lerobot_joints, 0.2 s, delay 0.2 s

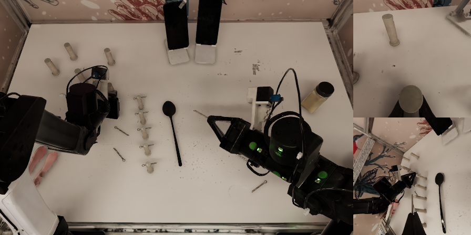R joints 43 64 25 22 -3 57, 254 -48 189, 65 70 -31, 21 -55 -81, 3. L joints -8 111 33 47 1 0, 426 239 27, 84 -14 -52, -16 -99 0, 19. Camera 9 30 700, 44 1 -90, 1 -100 -1
{"right_j1.pos": 43.4, "right_j2.pos": 64.0, "right_j3.pos": 24.5, "right_j4.pos": 22.2, "right_j5.pos": -2.9, "right_j6.pos": 56.7, "right_grip.pos": 3, "left_j1.pos": -8.2, "left_j2.pos": 110.9, "left_j3.pos": 32.7, "left_j4.pos": 47.4, "left_j5.pos": 0.7, "left_j6.pos": 0.1, "left_grip.pos": 21}

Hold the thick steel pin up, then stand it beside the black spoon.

{"right_j1.pos": 43.4, "right_j2.pos": 64.0, "right_j3.pos": 24.5, "right_j4.pos": 22.4, "right_j5.pos": -2.9, "right_j6.pos": 56.7, "right_grip.pos": 0, "left_j1.pos": -9.5, "left_j2.pos": 85.8, "left_j3.pos": 39.9, "left_j4.pos": 14.5, "left_j5.pos": 11.5, "left_j6.pos": 7.1, "left_grip.pos": 0}
